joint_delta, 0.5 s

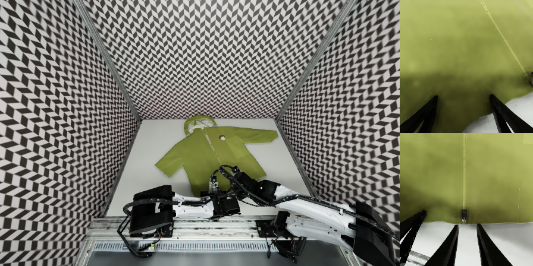R joints 52 67 34 -35 13 27, 176 -133 51, 38 14 -91, 39 -92 2, 32. L joints -79 103 56 -33 -38 -78, 158 2 27, 62 -3 -79, 1 -100 4, 85. Camera -41 65 797, 63 1 -78, 0 -100 -1

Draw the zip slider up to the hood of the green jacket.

R500501508499492498499 L500514494505506499499
